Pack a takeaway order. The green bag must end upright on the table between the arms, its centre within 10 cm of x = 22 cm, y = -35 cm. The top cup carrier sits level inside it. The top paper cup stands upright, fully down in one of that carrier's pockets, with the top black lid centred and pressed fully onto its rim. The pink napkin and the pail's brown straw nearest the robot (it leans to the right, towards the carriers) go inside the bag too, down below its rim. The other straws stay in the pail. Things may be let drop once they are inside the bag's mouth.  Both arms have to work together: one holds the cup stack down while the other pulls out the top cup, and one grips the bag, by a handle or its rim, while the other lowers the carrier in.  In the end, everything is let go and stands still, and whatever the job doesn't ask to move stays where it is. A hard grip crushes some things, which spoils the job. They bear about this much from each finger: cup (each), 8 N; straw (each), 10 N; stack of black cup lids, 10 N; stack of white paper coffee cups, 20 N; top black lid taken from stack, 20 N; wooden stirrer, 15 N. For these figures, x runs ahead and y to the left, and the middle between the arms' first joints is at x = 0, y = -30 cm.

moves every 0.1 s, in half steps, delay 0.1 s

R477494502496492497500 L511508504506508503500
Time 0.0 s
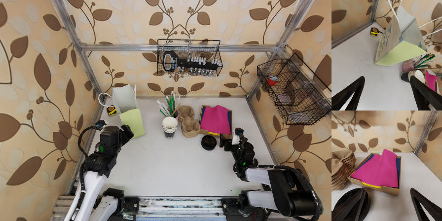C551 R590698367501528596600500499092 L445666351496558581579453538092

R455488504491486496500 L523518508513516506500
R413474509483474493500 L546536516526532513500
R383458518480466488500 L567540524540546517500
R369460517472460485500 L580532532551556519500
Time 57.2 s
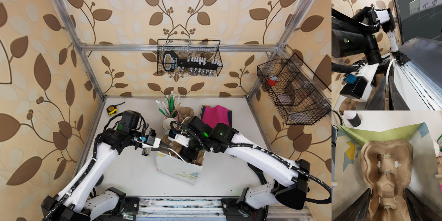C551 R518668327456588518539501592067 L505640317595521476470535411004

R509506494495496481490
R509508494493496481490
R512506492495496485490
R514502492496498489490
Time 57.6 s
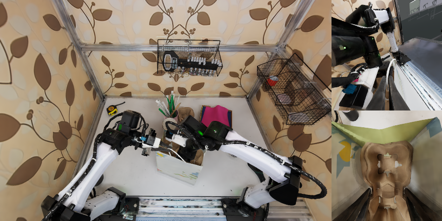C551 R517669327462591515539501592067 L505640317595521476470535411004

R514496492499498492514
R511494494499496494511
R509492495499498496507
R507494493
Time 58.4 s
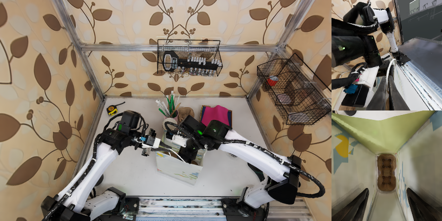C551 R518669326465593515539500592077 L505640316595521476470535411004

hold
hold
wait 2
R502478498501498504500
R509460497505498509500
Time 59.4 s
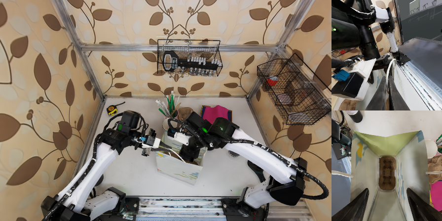C551 R519659326459590516537500593077 L505640316595521476470535411004

R557376488511508528500
R571400490508512522500
R609440505505532515500
R639466521506548513500
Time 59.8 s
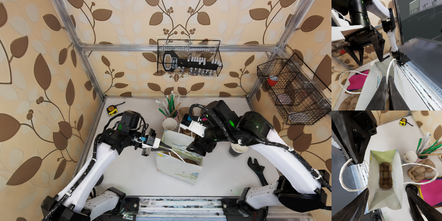C551 R527639325446580525541499591077 L505640316595521476470535411004

R658490528505560509500 L500500500500500500527
R657502532503564509500 L500500500500500500527
R627530539497558504500 L500496500502500498518
R605554547492552499500 L503470496512506488500
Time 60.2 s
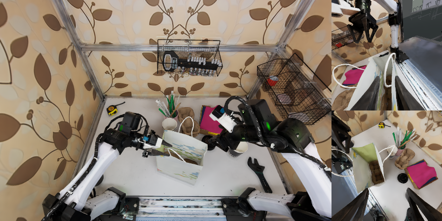C551 R551635330452575545567498575077 L505645317594526478471527408030

R567592555485538495500 L487458496515508484500
R541610564483530493500 L469456501515508484500
R522626571481522491505 L449456499510500488500
R515630578484520489505 L438466493503494492500
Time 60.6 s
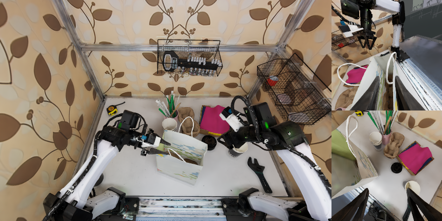C551 R563651337466583544581502559078 L503643319594527480472530409030

R514634584484522487500 L442474471498484498500
R517636586484524485500 L452474459496474501500
R519636587487526483500 L458476452495466503500
R521638587487526483500 L459482456492458509500
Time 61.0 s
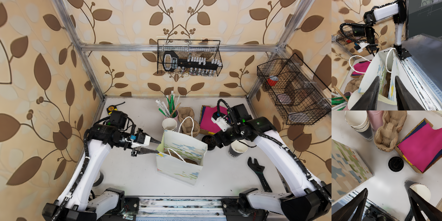C551 R564674347476592531585504553081 L494640317595529491482529406030

R522614573490524486500 L460490473488452512500
R519590562494522489500 L460496485483450513500
R517548540501516492500 L459502489483448515500
R514522523505512497500 L460502487483448515500
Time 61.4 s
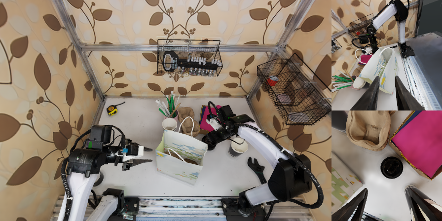C551 R565692357485596524589502546081 L487638310593535513503527404030

R514510511505510497500 L460500483485452514500
R515508505503510496500 L463494481488454512500
R516510501501508496500 L473492489492468509500
R516510499500508498500 L485492493497482504500
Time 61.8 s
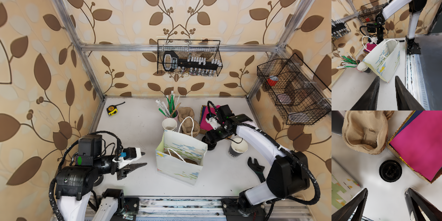C551 R565693359486596526590502545081 L481639307585544531524520405030

R513508498500506498500 L494492501500492500500
R508504499 L498488502
R502496502 L500486500506500499500
R500496502 L500486500508500499500
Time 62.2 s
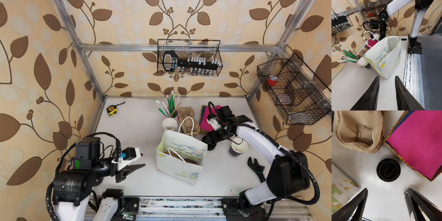C551 R567694359488596525591501542081 L480640306582546534529517406030

L500486500508500499500
R500496500 L500488502506500499500
L500490502
L502494502
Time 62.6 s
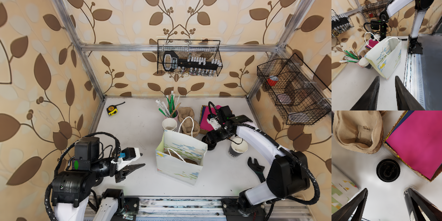C551 R567694359488596526591500542081 L480639306582546535530519406030

hold
hold
hold
hold
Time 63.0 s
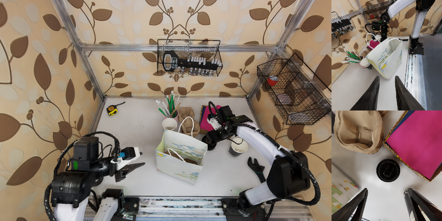C551 R567694359488596526591500542081 L480638307582545536530520407030

hold
hold
L498504500
L498504500
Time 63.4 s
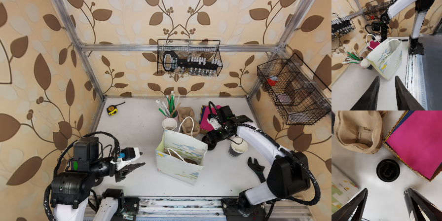C551 R567694359488596526591500542081 L480638307582544536530521407030

R499516504 L500504500
R499532508 L500504498
R497562516 L500504498
R495586526
R493586529
R490574531
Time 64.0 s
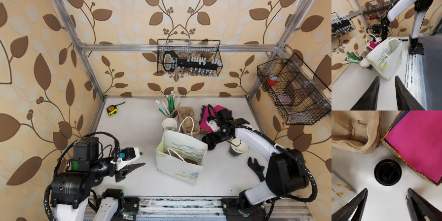C551 R567702359488596525591501541081 L480638307582545536530520407030

R488552530
R489542528
R493534519
R494526509
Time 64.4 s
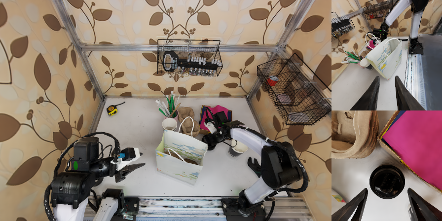C551 R566709363488596527591500541081 L480638306582545536530520407030

R495518505
R498518502
R498518500
R498518500
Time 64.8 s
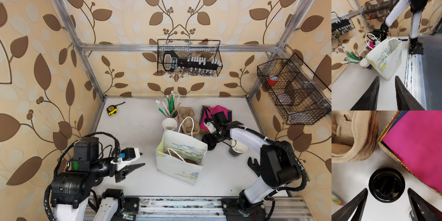C551 R566710364487595528591500541081 L480638306582545536530520407030

R498516498496500499486
R498512498498500500486
R498506498498500500492
hold
